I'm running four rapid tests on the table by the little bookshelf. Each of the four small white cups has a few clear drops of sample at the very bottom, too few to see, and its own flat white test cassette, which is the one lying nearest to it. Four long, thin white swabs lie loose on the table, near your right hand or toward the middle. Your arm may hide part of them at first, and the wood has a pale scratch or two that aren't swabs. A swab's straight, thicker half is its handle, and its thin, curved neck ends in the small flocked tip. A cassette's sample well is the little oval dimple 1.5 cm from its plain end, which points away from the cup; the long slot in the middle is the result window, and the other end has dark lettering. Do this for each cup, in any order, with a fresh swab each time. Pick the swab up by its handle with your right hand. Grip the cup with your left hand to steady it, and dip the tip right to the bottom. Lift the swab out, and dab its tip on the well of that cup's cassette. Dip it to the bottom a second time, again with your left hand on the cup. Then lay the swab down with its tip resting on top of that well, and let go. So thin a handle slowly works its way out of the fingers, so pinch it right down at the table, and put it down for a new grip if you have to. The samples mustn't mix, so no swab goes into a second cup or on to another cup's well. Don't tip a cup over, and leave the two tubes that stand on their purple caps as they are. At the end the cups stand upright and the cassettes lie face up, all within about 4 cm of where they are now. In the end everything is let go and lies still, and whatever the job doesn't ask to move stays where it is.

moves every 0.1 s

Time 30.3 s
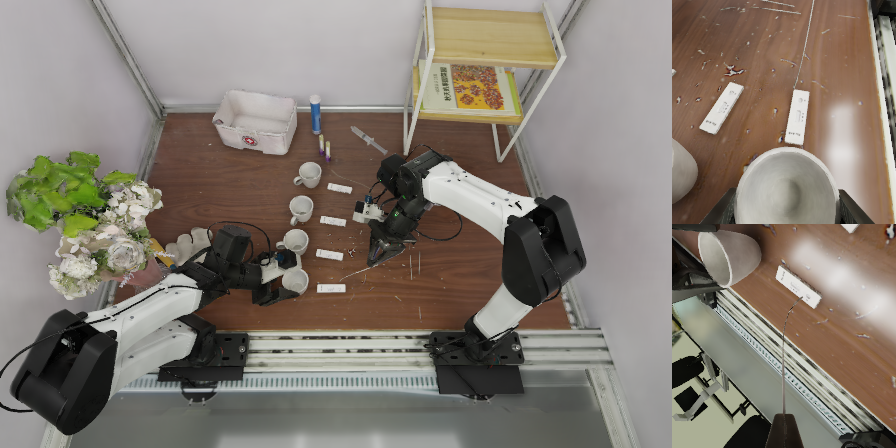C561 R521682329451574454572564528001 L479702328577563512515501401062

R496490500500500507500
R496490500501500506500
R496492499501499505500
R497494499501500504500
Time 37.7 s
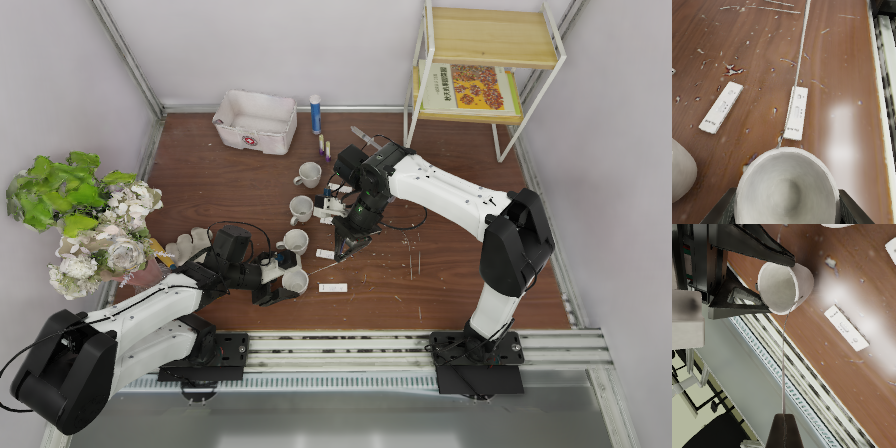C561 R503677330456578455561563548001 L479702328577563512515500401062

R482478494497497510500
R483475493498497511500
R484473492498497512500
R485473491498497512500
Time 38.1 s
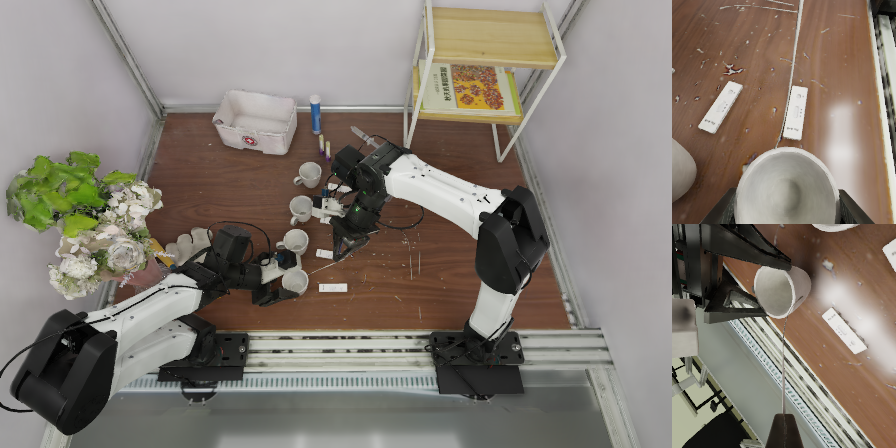C561 R502678331457578455562562548001 L479702328576563512515500401062

R485473491498497512500
R485473491498497512500
R485474491497497512500
R487477491497498512500
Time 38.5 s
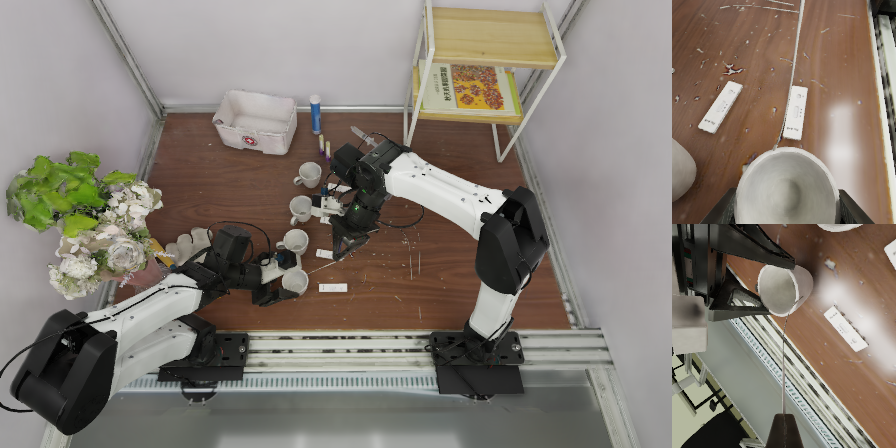C561 R502676330457579455562561549001 L479702328576563512515500401062

R487480491497498511500
R487481492497498511500
R487482492497498511500
R488482493497498511500
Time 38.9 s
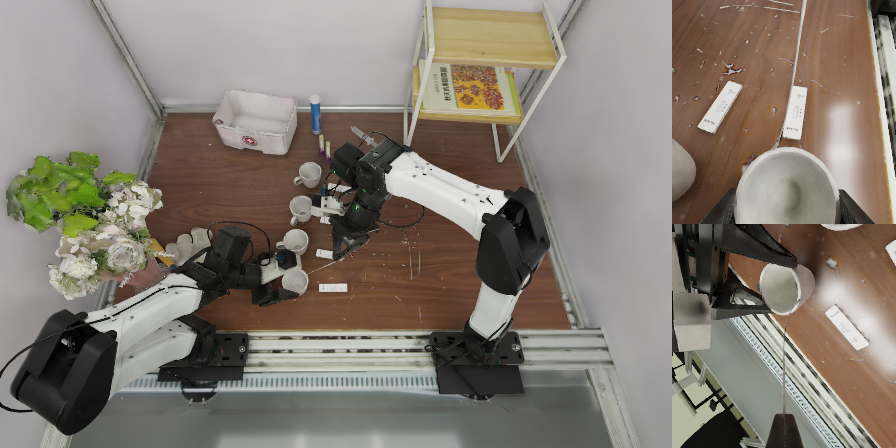C561 R502675330457579455561562549001 L479702328576563512515500401062

R488484493497498511500
R488486494496498510500
R488488495496499510500
R489490496496499509500
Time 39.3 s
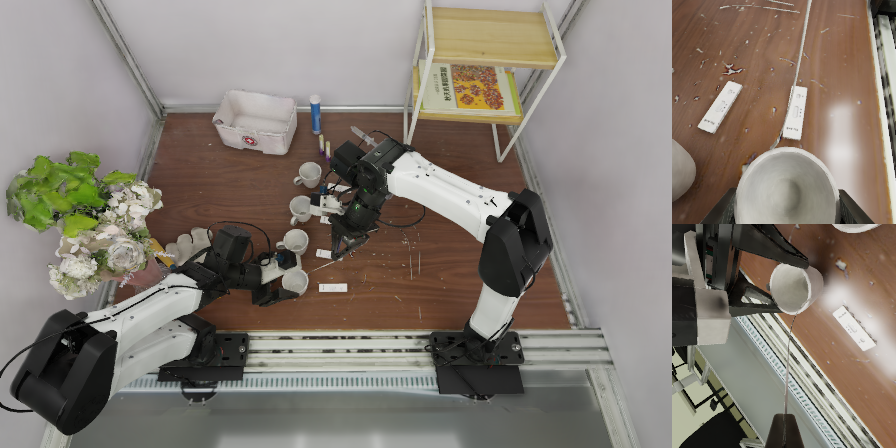C561 R501673329455577455559564550002 L479702328576563512515500401062

R491493496496499507500
R493495497497499506505
R501502501
R517517507501504488500
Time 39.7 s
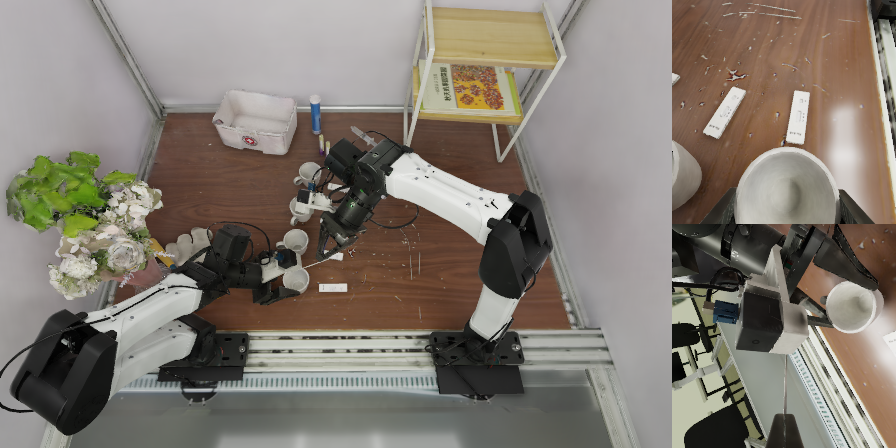C561 R493666326444565449543576549001 L480701329577562513515502401062

R519520509502505485500 L498503498
R519521507502504485500 L498503498
R517520508503504486500 L498503498
R516520508503504486500 L498503498
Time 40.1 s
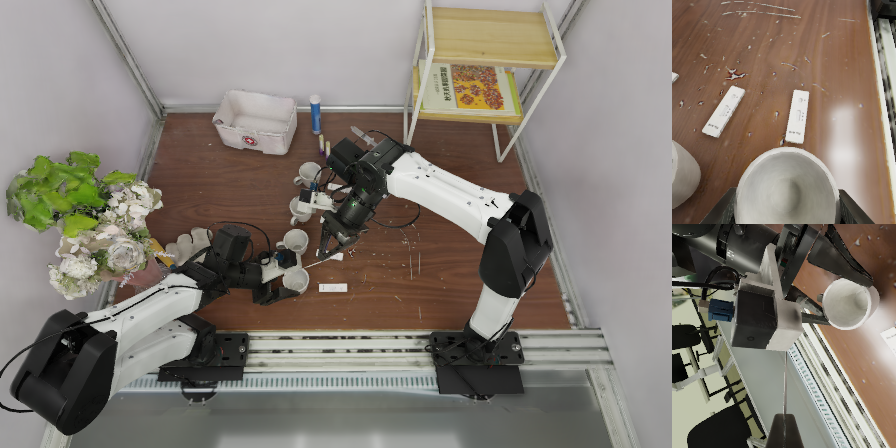C561 R495667327444566449545575548001 L479702328577562512515501401062

R513518506503503488500 L498502498
R510516505504502490500
R507512505504501492500
R505509505503500495500
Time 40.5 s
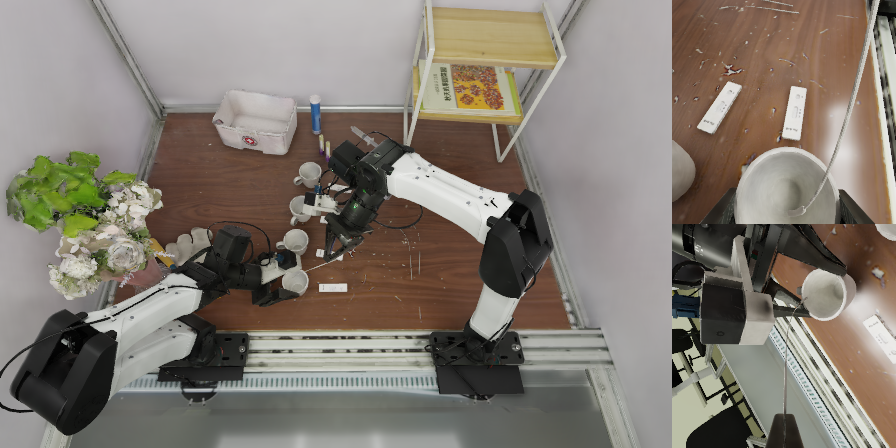C561 R497670327449571451552571548001 L479702328577563511515500401062

R502505504502500497500
R500503502
R499502502
R498501501
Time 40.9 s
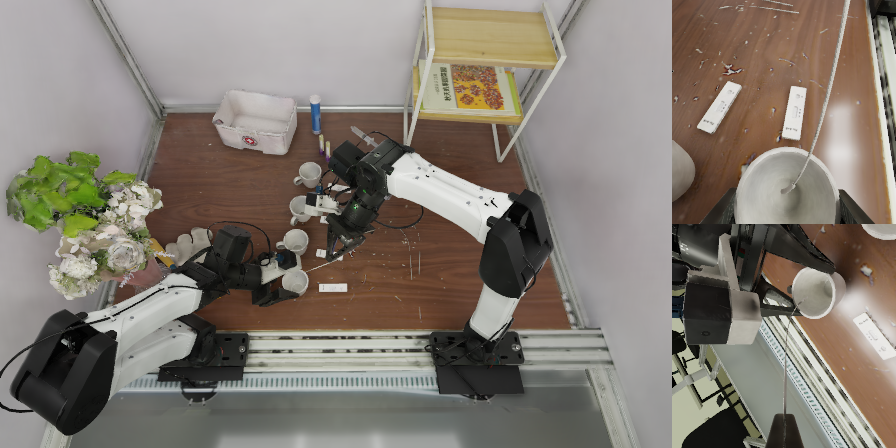C561 R498671328451573452554569549001 L479702328577563511515500401062

R498500501
R498500501
R498500501
R498499501
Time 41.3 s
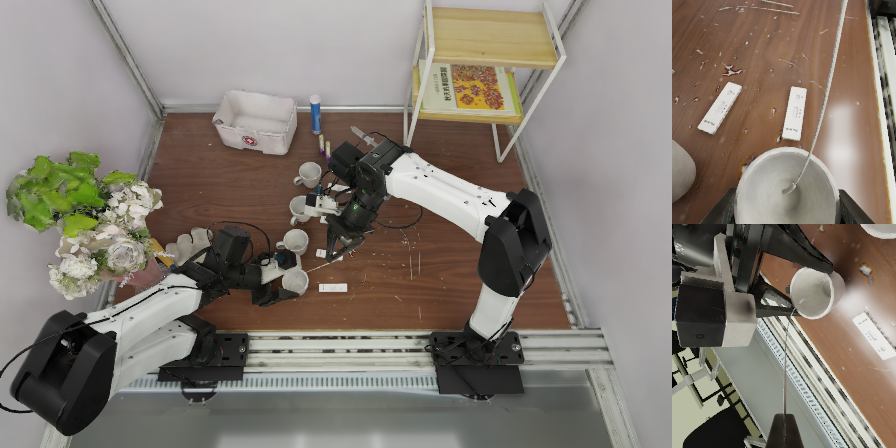C561 R498671328451573452554569548001 L479702328577563512515500401062

R498498500
R498497500
R499498500
R499498500
hold
R499504501499500499500
R498509502497501497500
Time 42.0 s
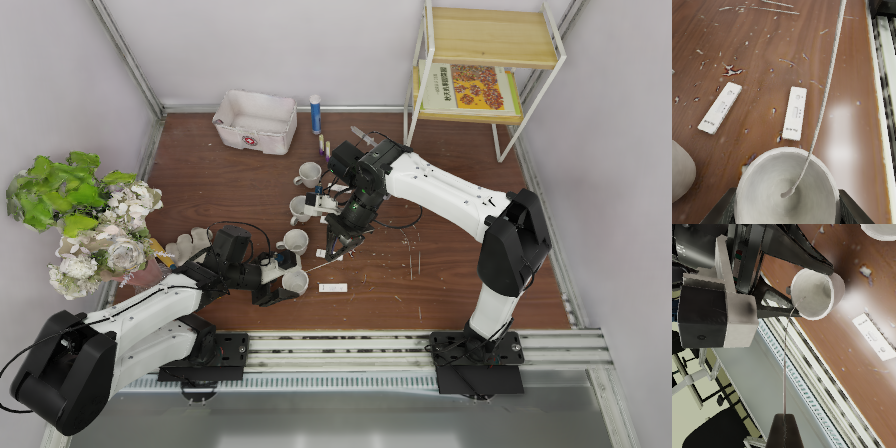C561 R498672328451573452554569549001 L479702328577563512515500401062

R495517503494503493500
R493523503491505489500
R491525503490506488500
R492523503491507488500
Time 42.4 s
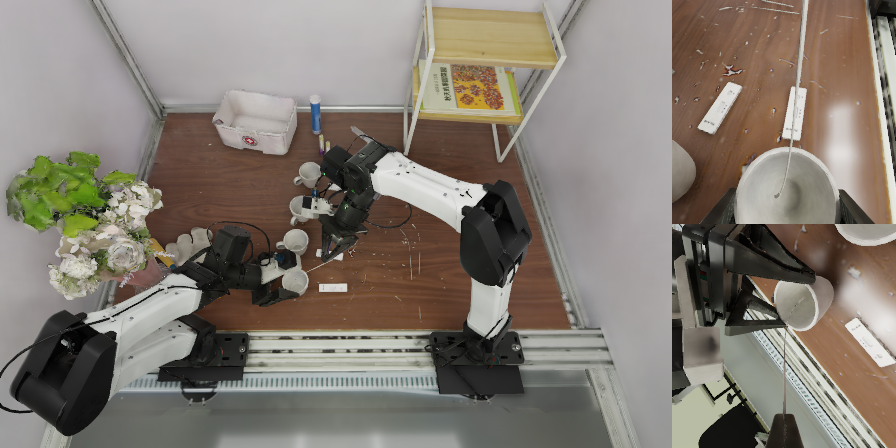C561 R496678330455572448561568541001 L479702328577563512515500401062

R494517500493506489500
R495513499494505491500
R495511498496503492500
R496512498496503492500
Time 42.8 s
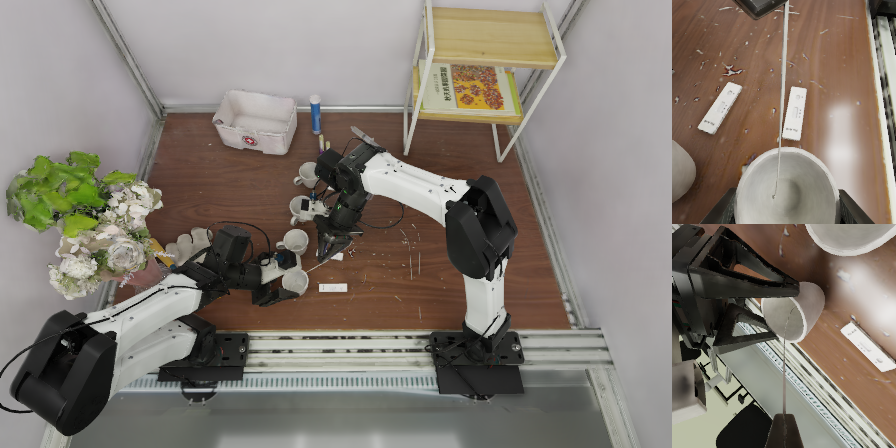C561 R493682332457572446567566534001 L479702328577563512515500401062

R497512497496502492500
R498512496496502492500
R498512496496502493500
R499511496496502493500
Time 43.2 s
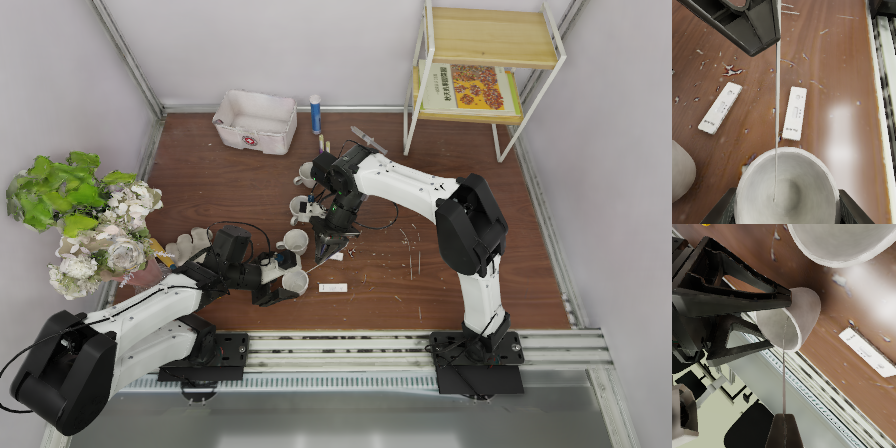C561 R492685332458572444570564531001 L479702328577563512515500401062

R500509496497502494500
R500506496498501495500
R501503495499500496500
R501503495499500496500
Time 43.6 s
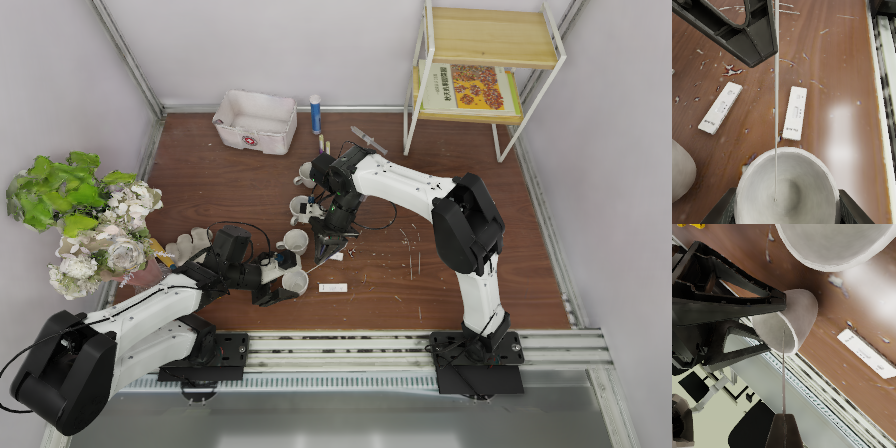C561 R492686332459572444571564529001 L479702328577563512515500401062

R501504495499500496500
R501504495499500496500
R502504496499500496500
R502503497499500497500
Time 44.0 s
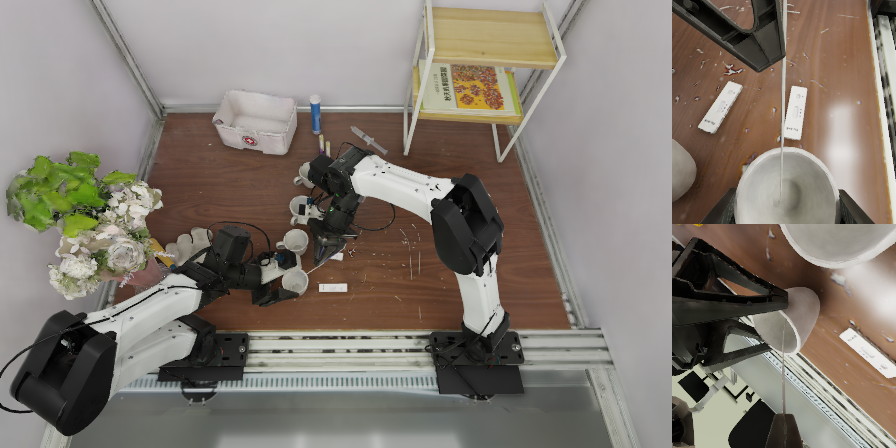C561 R491686331460572444572563529001 L479702328576563512515500401062

R503503498
R503503499
R503503499
R503503499
R502503499
R502502499
R502502499
R502502500
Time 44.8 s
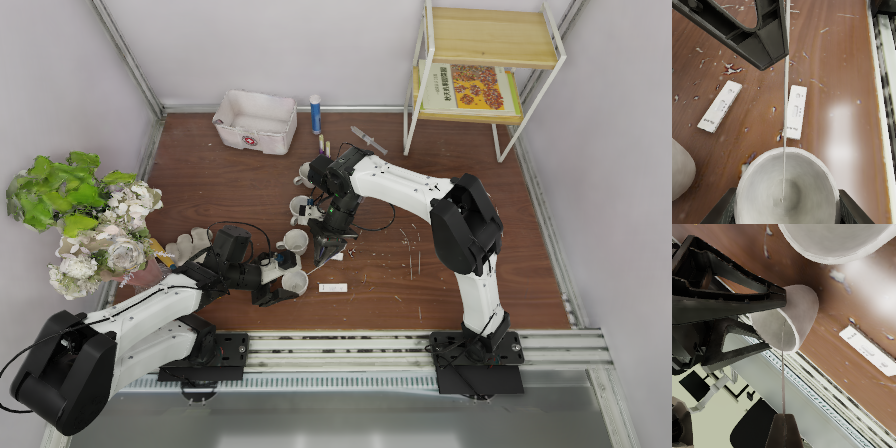C561 R492686331460572443573562529001 L479702328576563512515500401062

R501502500
R501502500
hold
R503495498502499502500
R505488497504498504500
R510477494508495510500
R515465492513492515500
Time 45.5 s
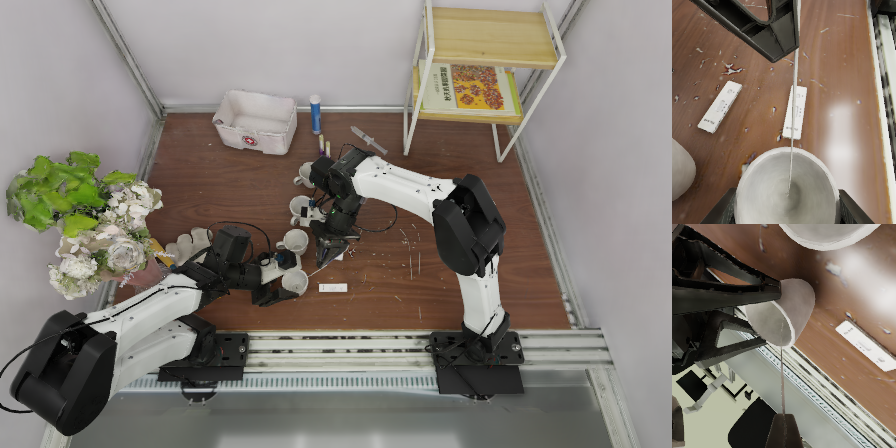C561 R494686330462573444572562531001 L479702328577563512515501401062

R518452493517492521500
R517442495519492526500
R518446498520492525500
R518455501520493523500
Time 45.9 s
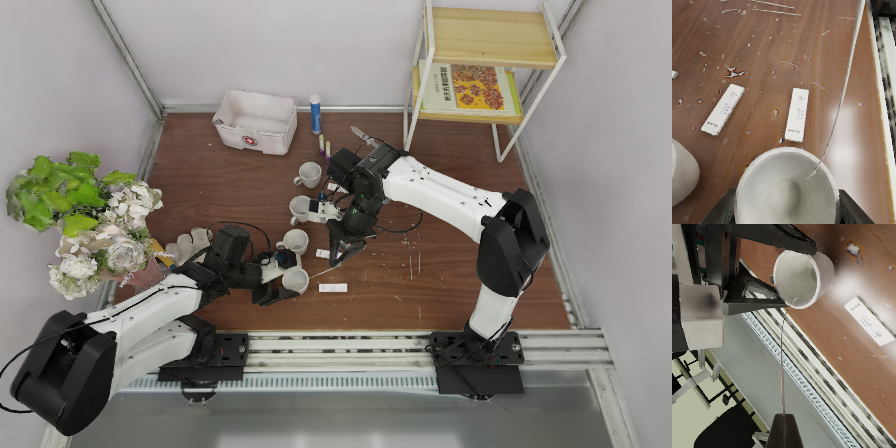C561 R501673326455575452560565546001 L479702328577563513515501401062

R518469503521491522500
R518478504523489522500
R516482507525487523500
R513483510527486524500
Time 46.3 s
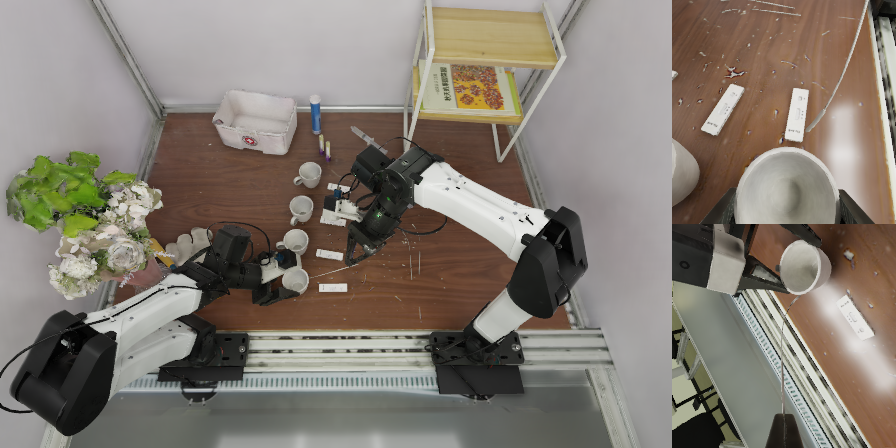C561 R509670325450577460548563560001 L479702328577563513515501401062

R512484512528485525500
R511486512529484525500
R511489514529484525500
R511490514530483525500
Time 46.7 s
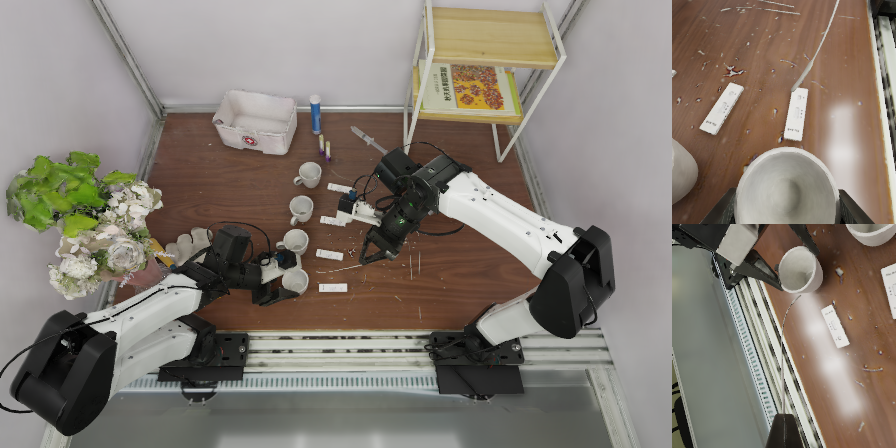C561 R516671326444576468532555577001 L479702328577563512515501401062

R510492515530483525500
R509492515530483525500
R508492516530482526500
R507492517530482527500
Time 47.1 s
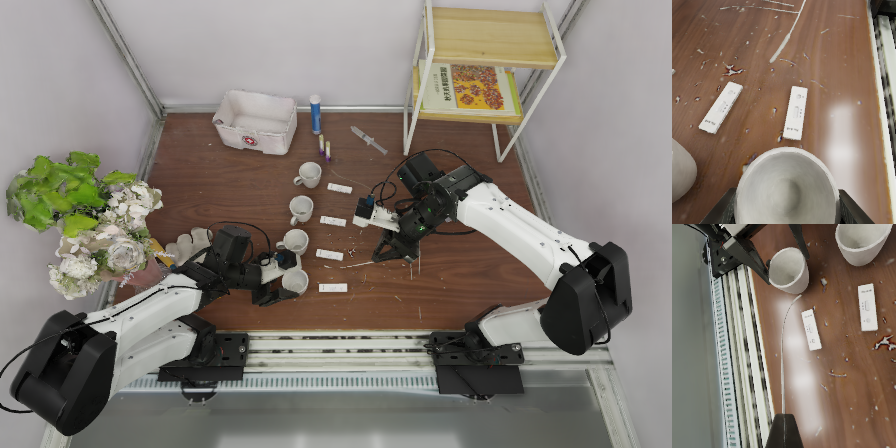C561 R523675330438575476515541590001 L479702328577563512515501401062

R506493517531481527500
R505494516531481527500
R505495516532481527500
R505496517533482527500
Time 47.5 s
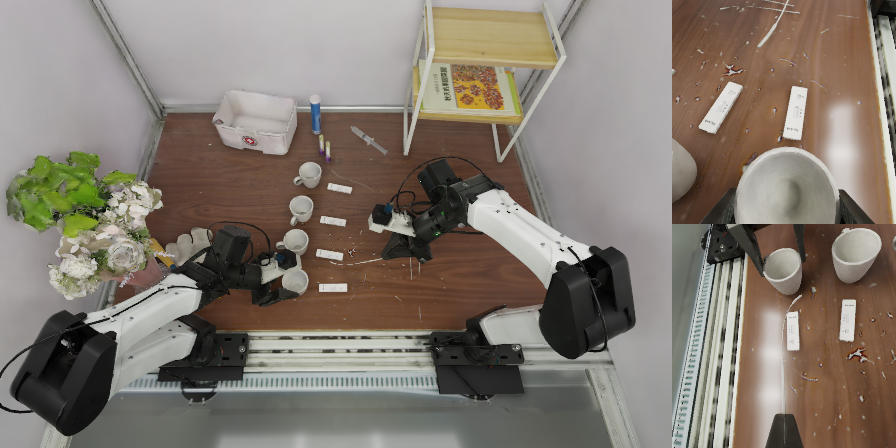C561 R529681333430569481498524597001 L479702328577563512515501401062

R505500516534482526500
R504503516534482526500
R503511513533483525500
R503518511532484524500
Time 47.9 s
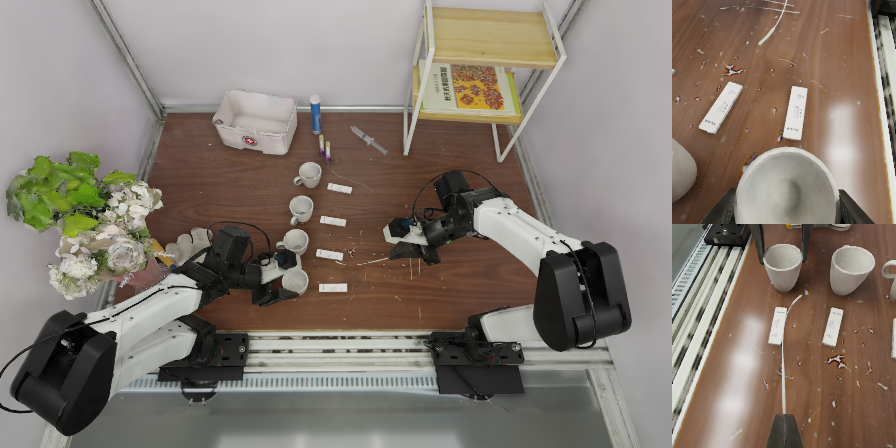C561 R533689336423562485483501598001 L479702328577563512515501401062

R500512508528487521500
R499510508526488519500
R498507509524490518500
R500510506520491516500
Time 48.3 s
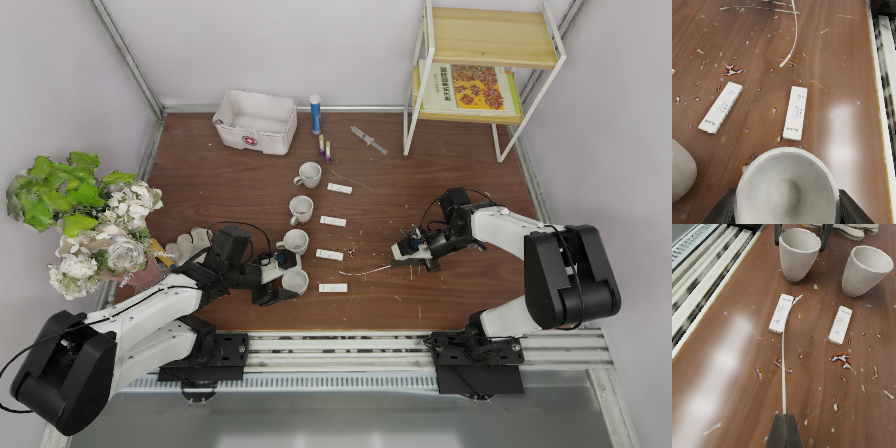C561 R535698335419556485473486595001 L479702328577563512515500401062

R499504506516493514500
R497500506512495513500
R495498506508497512500
R496499504504499510500
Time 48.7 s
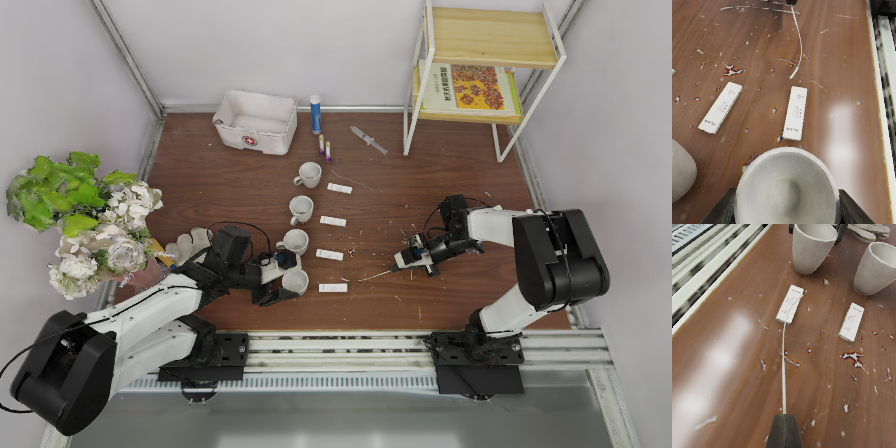C561 R536704334418554483468482593001 L479702328577563512515500401062

R496497504503500510500
R496495504503500509500
R496494503501501509500
R496495503500501508500
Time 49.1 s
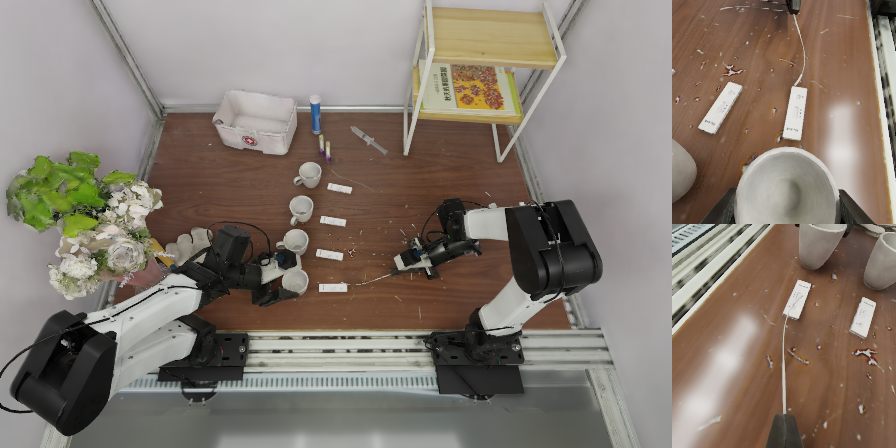C561 R536707333418554480468485593001 L479702328577563512515500401062

R496495503499501508500
R496493504500501508500
R496490505502502508500
R496487507504502508500
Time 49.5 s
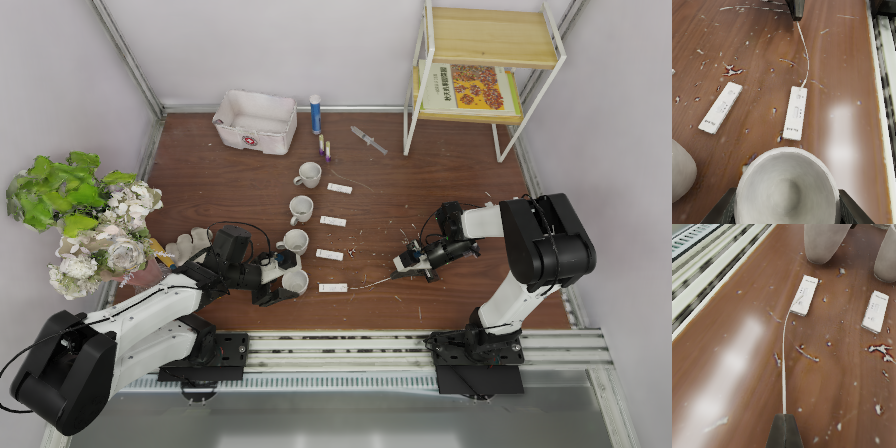C561 R536709332418553477467490594001 L479702328577563512515500401062

R496486507504502508500
R496486507505502508500
R496486507505502508500
R496487507504502508500
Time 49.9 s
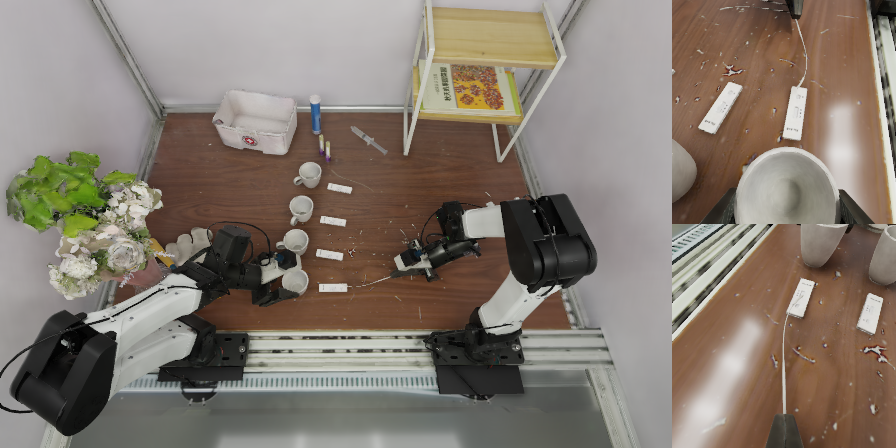C561 R536708333417551479469488594001 L479702328577563512515500401062

R496489505504501507500
R497493503503500505500
R498496502502500502500
hold
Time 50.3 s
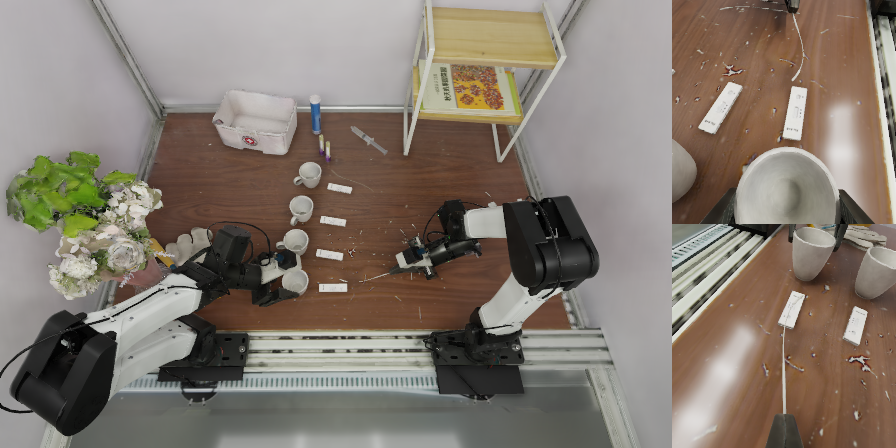C561 R535705334414548481470484594001 L479702328577563512515500401062

hold
hold
R500502499
R500502499
R500502499
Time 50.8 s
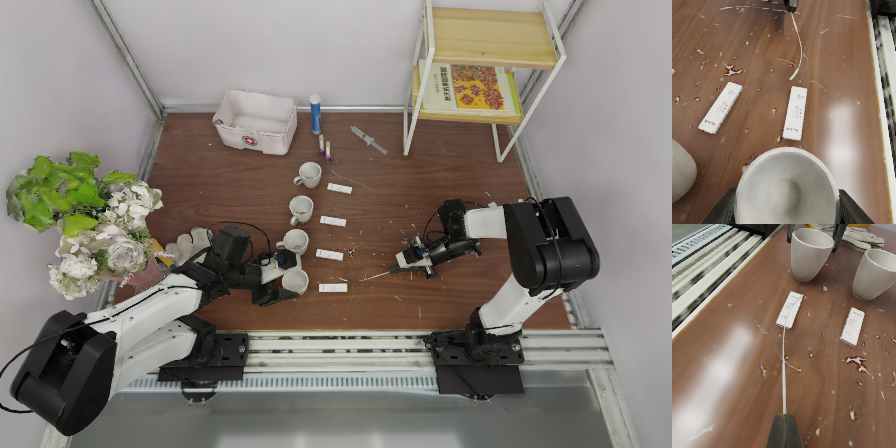C561 R535705334414547481470482594001 L479702328577563512515500401062

R501502499
R501502499
R501502499
R500501499
R500507498495500499500 L500500501
R500513497492499499500 L500501501
R501519496489499498500 L501501500500500500532
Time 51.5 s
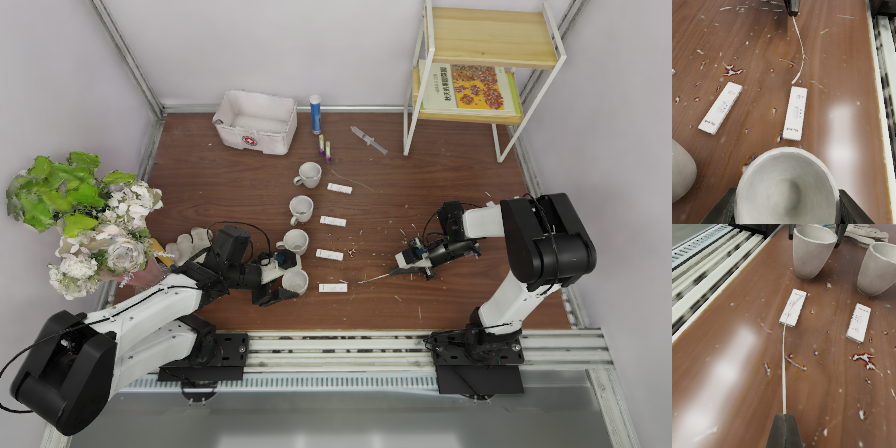C561 R535707333414547479470488595001 L479702328577563512515501401068

R501520496489499498500 L501501500500500500532
R500516498491500499500 L500502500500500501519
R500514499493500499500 L499502500
R500509501496500499500 L499502500
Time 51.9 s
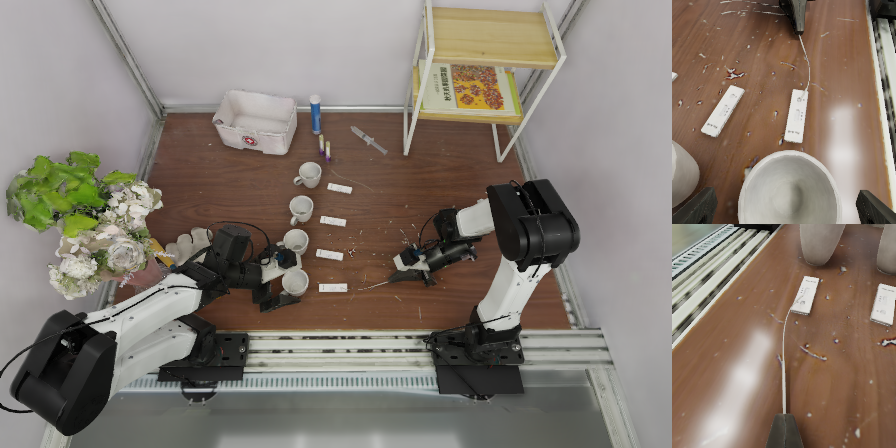C561 R536713331415545474470500595001 L479702328577562512515501401092

R500505504 L499501499
R500502505500500500514 L497495498
R500502504500499500513 L496488498
R500502503500499500509 L494482494496500502500
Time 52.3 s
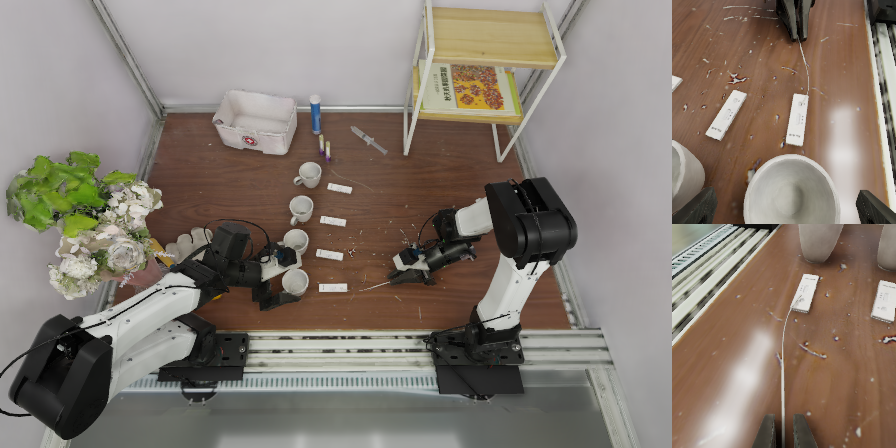C561 R535713331415545473470500595013 L480698329577562513515502401092

R500502502 L492481490494500503500
R504494502500502500500 L490478487493500504500
R507488503500505500500 L490475486493500504500
R517485507500512499500 L489475497493494506500
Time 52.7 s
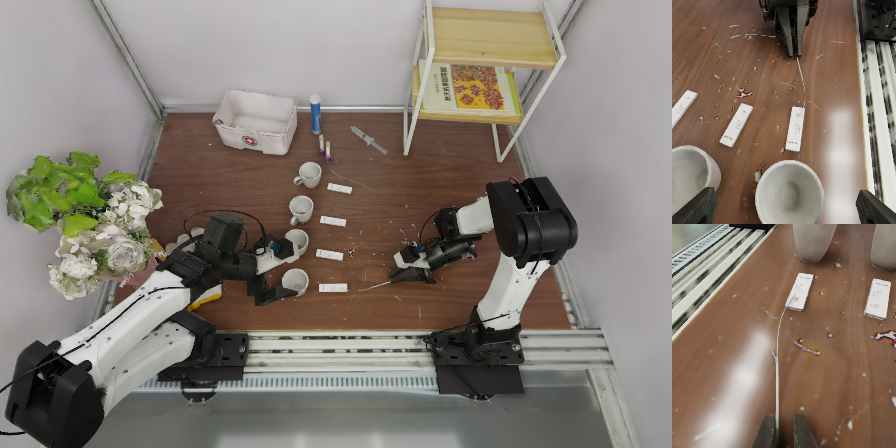C561 R537712333414546476473499596013 L479688329577562513515502401092

R525484510500518499500 L489479507493488509500
R531490511498523499500 L490489520493481511500
R532496511498524499500 L490498531494476512500
R532501513498524499500 L490507536494472513500
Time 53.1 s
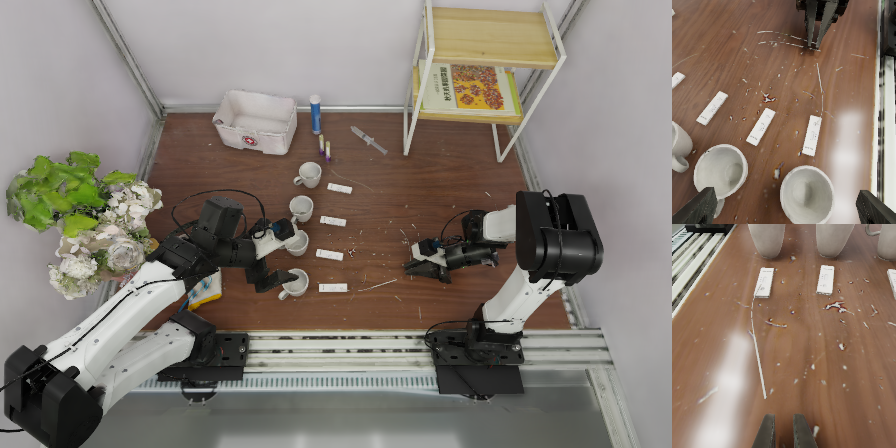C561 R547710337411546498497500600013 L478680335571567522528501404092

R532502516500524499500 L490511540495470513500
R533503518502525499500 L491510542497469512500
R534503519503525498500 L492507544498469511500
R535502520503525498500 L495509543498470509500
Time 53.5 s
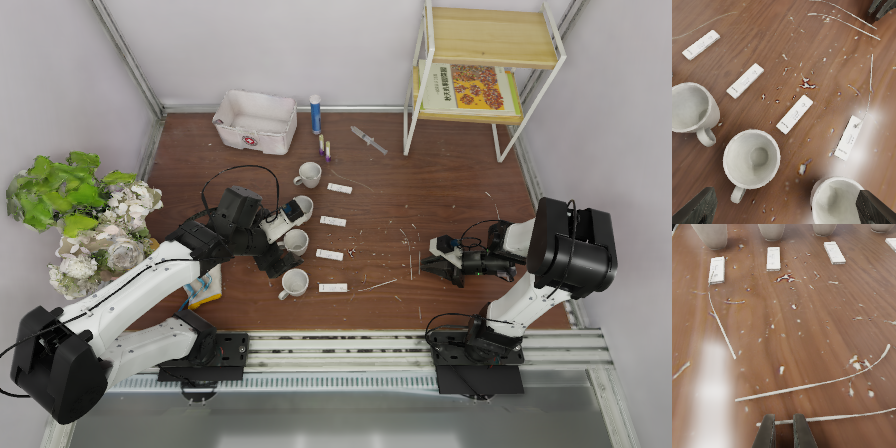C561 R558711341415547522525501597013 L478685345555577532550500413092

R536501522503525498500 L496514541498471509500
R537500522503525498500 L496519529498477506500
R538499521503525498500 L497521519498483504500
R540497522503525498500 L496513512500488502500
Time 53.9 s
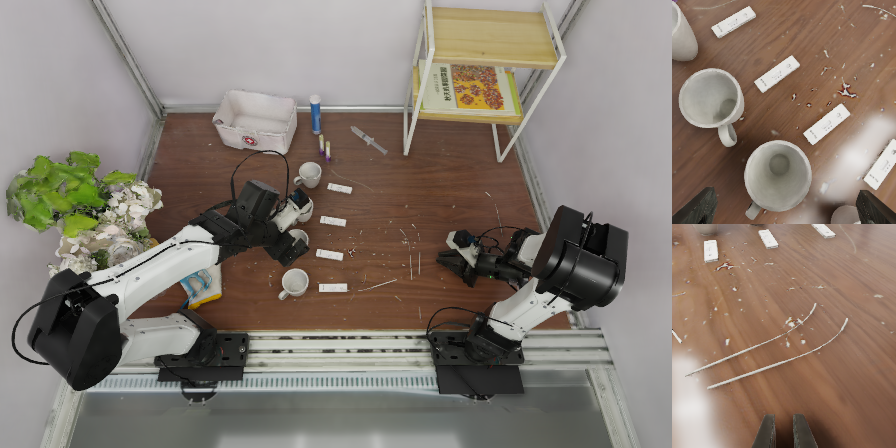C561 R569712347424548544550500586013 L479690353544582537565500424092

R542496523503526497500 L496508507500492501500
R543494523503526497500 L495506503501494502500
R544493523503526497500 L494506502500496502500
R546491523503527496500 L494507501500496503500
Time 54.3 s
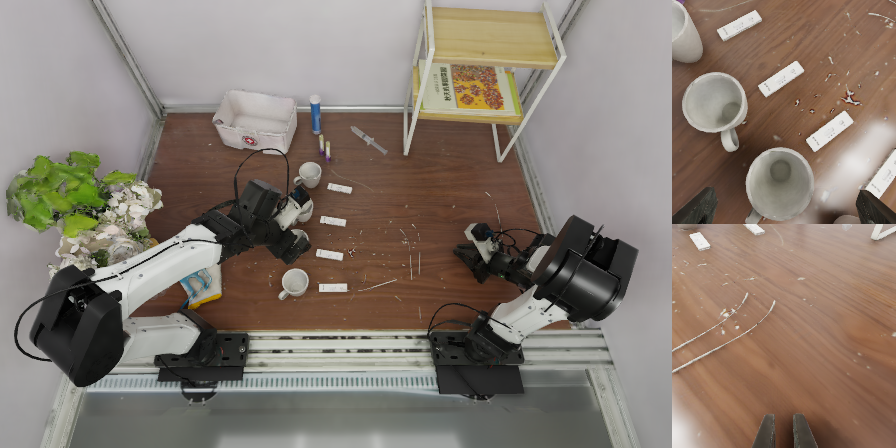C561 R581711352439548563571499570013 L479690354544581538567499425092

R547491523503528495500 L493507500500496503500
R547489523503529495500 L494507500500497502500
R548487523503529495500 L495506499
R549486523502530495500 L498503499
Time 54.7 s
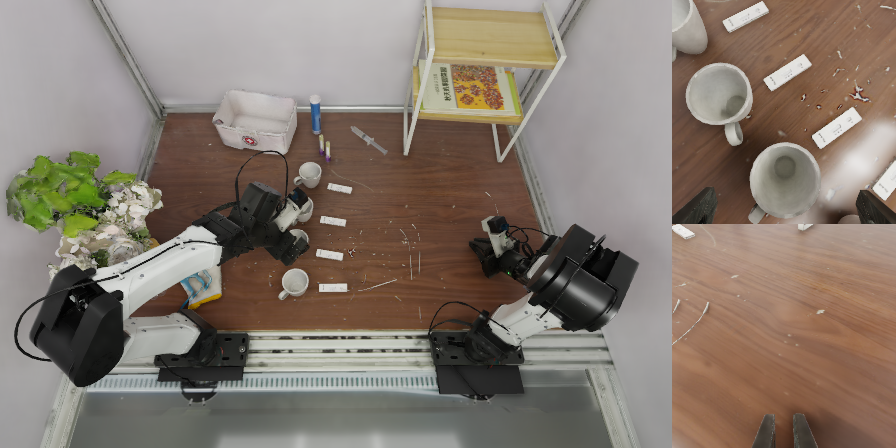C561 R593709357458550576587499549013 L478692354541582539569500427092

R550485522503531495500
R550485521503532495500
R551485519503532496500
R541485516504524495500
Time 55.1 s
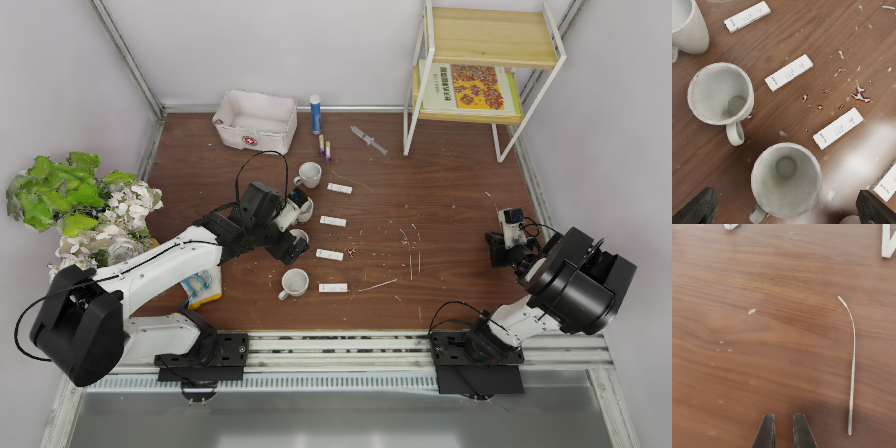C561 R604708361480553583597499524013 L478692354541582540569501428092

R538486515505522495500
R535487515505520495500
R534489514505519495500
R531489513505517495500
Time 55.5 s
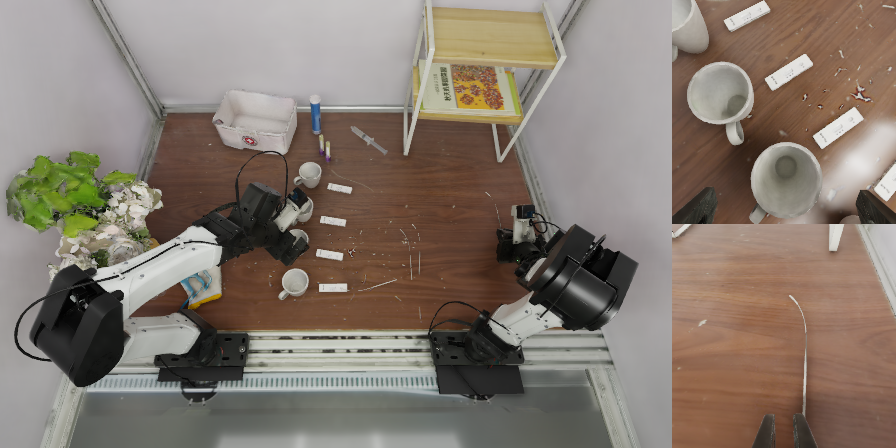C561 R612708363495554584600499506013 L477692354541582540569501428092

R523491511505513495500
R515493510505509496500
R509494509504506497500
R506496508504505497500
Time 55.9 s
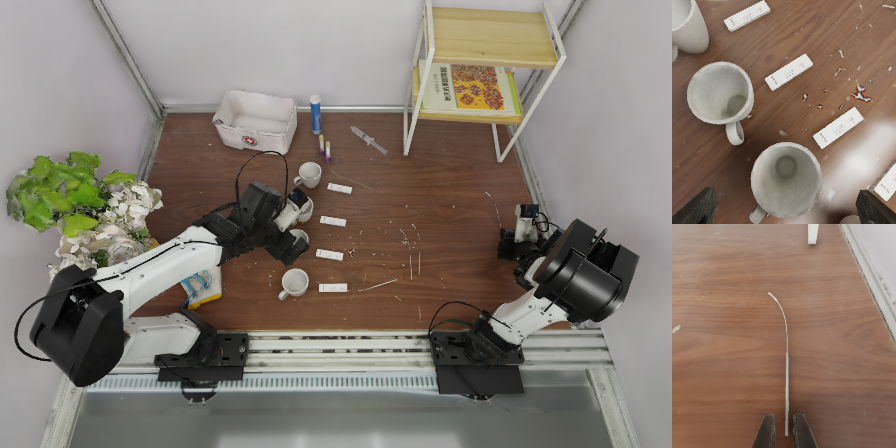C561 R614710364501554584600501499013 L477692354541582540569501428092

R505496507504504498500
R504498507504504498500
R504496506504503497500
R505493506505503496500
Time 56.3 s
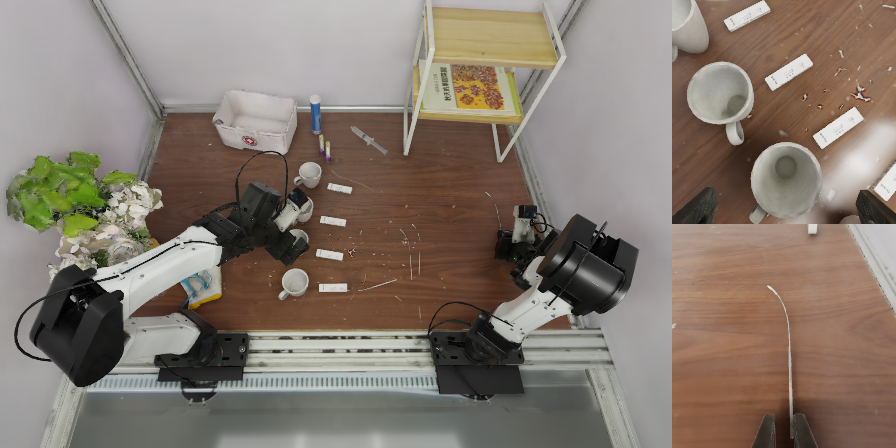C561 R614712364501556583600504497013 L477692354541582540569501428092

R506490506505502495500
R506489506505502495500
R506490506505502495500
R506490506505502495500
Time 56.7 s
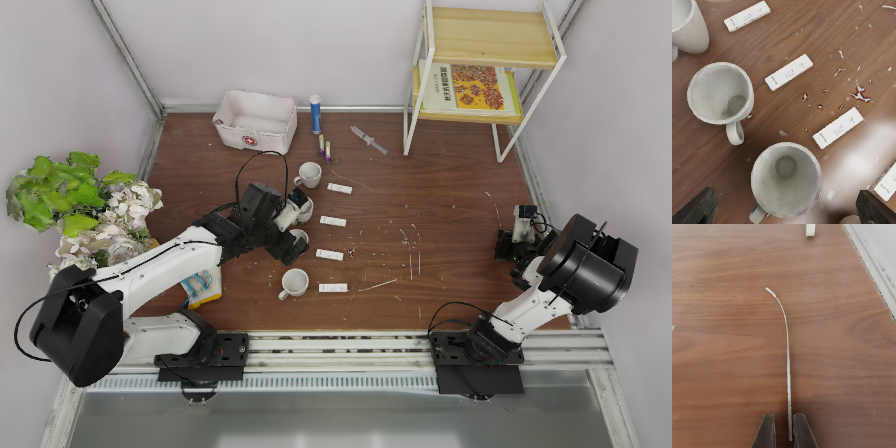C561 R614712365502555584600503496013 L477692354541582540569501428092

R505491505504501496500
R504493504503501497500
R503495502502500498500
R502496502
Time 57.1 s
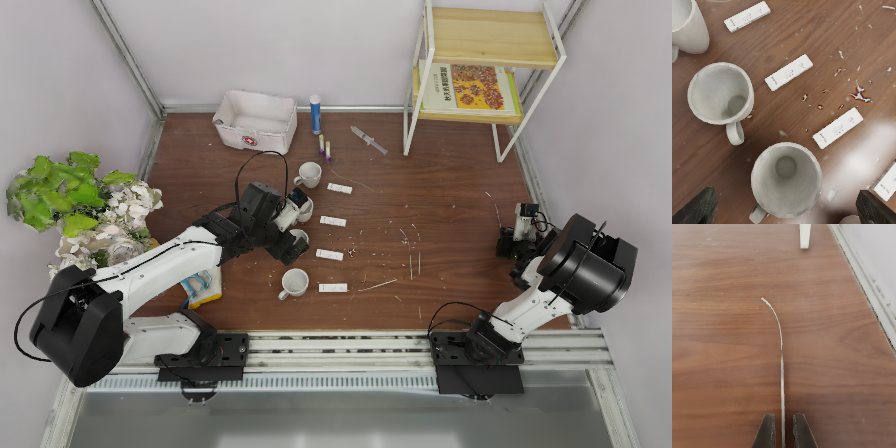C561 R615710366504552585600500495013 L477692354541582540569501428092

R501498501
hold
hold
R500504501 L500508500
R499509501 L501515501
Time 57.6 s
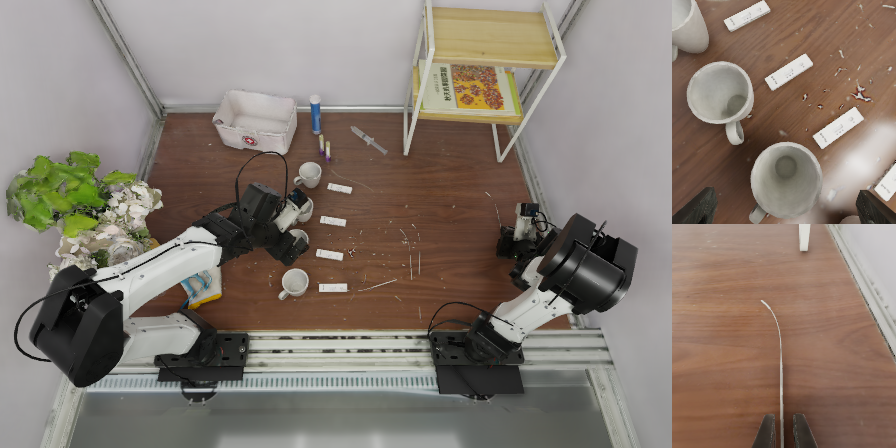C561 R615710366504552585600500495013 L477693354541582540569501428092

R500512502502500499500 L503520504
R500511503503500498500 L507521508502500499500
R499510502502500499500 L506522507501500499500
R499509501501500499500 L504522503500500500500
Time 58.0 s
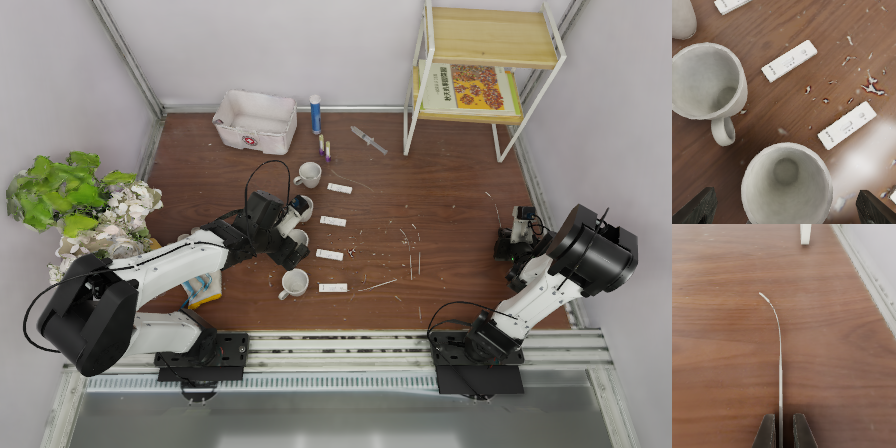C561 R615714367505550586600498495013 L477700354541583539569500428092

R498509499 L504513503
R497509497 L504507503
R497509496497500503495 L503502503
R497509495496500503495 L502503502
